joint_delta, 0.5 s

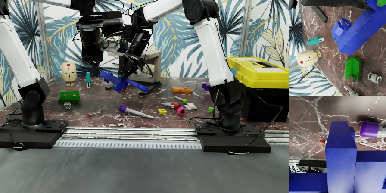R joints 46 114 95 -66 -33 70, 210 49 138, -36 44 -82, -44 -86 -27, 18. L joints -78 71 60 -76 -50 5, 170 139 212, 74 12 -66, -65 -9 -75, 40. Camera -658 -73 354, 95 4 -32, 4 -100 0

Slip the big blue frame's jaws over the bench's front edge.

R500500500500500500482 L388541389584363593499
